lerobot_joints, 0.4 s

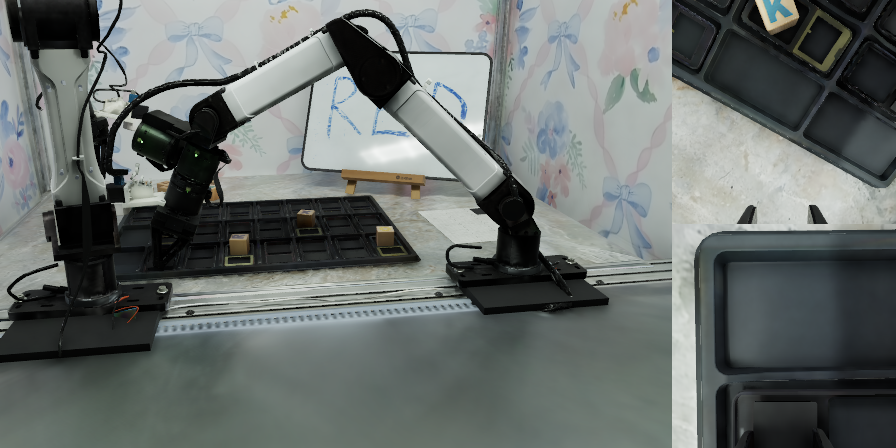R joints 74 137 108 -37 -5 -15, 137 234 24, 1 42 -91, 100 -1 1, 30. L joints 18 79 65 -73 11 76, 235 341 144, 10 -17 -98, -86 -51 0, 27. Camera -756 90 373, 93 -15 -32, -16 -99 0
{"right_j1.pos": 73.9, "right_j2.pos": 136.6, "right_j3.pos": 108.4, "right_j4.pos": -37.2, "right_j5.pos": -5.4, "right_j6.pos": -15.4, "right_grip.pos": 32, "left_j1.pos": 17.9, "left_j2.pos": 79.2, "left_j3.pos": 65.1, "left_j4.pos": -72.8, "left_j5.pos": 11.1, "left_j6.pos": 75.7, "left_grip.pos": 28}

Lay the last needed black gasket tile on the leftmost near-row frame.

{"right_j1.pos": 73.9, "right_j2.pos": 136.6, "right_j3.pos": 108.4, "right_j4.pos": -37.2, "right_j5.pos": -5.4, "right_j6.pos": -15.4, "right_grip.pos": 48, "left_j1.pos": 17.9, "left_j2.pos": 79.2, "left_j3.pos": 65.1, "left_j4.pos": -72.8, "left_j5.pos": 11.1, "left_j6.pos": 75.7, "left_grip.pos": 29}
